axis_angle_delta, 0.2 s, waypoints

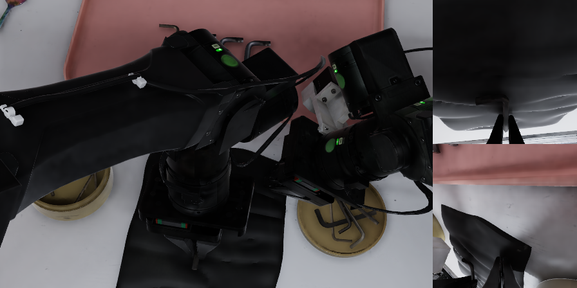R 290 -85 17, 10 58 -81, -16 -79 -59, 0. L 213 1 23, -30 -1 -95, -19 -98 7, 5. Camera 3 1 701, 44 -3 -90, -1 -100 3

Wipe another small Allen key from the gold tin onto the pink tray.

right position: -0.2 -0.4 -0.3; rotation: -0.92 0.40 0.00 1.7
left position: -3.8 0.7 0.1; rotation: 0.35 0.92 0.17 5.5; gripper: 0.0
